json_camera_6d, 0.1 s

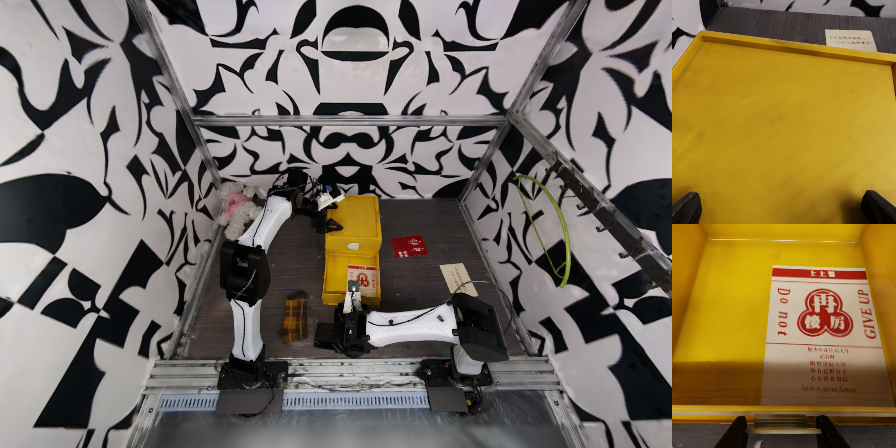R 48 250 791, 4 -23 97, 100 3 -3, 37. L 2 -25 868, 81 24 53, 17 78 -61, 89. Camera 894, 2 -63 -78
{"right": {"position": [0.048, 0.250, 0.791], "rotation": [0.026, -0.973, -0.228, 0.999, 0.034, -0.030], "gripper": 0.037}, "left": {"position": [0.002, -0.025, 0.868], "rotation": [0.557, -0.581, -0.593, 0.166, 0.777, -0.607], "gripper": 0.089}}

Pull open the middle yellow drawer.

{"right": {"position": [0.043, 0.257, 0.784], "rotation": [0.023, -0.979, -0.201, 1.000, 0.026, -0.014], "gripper": 0.033}, "left": {"position": [0.001, -0.015, 0.881], "rotation": [0.592, -0.589, -0.551, 0.174, 0.760, -0.626], "gripper": 0.090}}
